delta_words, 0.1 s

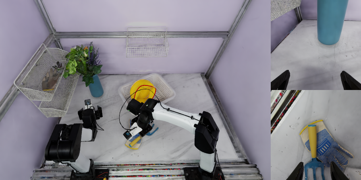R 16 773 324, -21 97 -11, -65 -6 76, 49. L -299 804 502, -29 36 89, 96 9 27, 93. Camera 877, 0 77 64, 100 0 0

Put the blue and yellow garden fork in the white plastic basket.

R right 1 down 6 near 8 tipnear 1 ccw 3 tipright 3 close 1
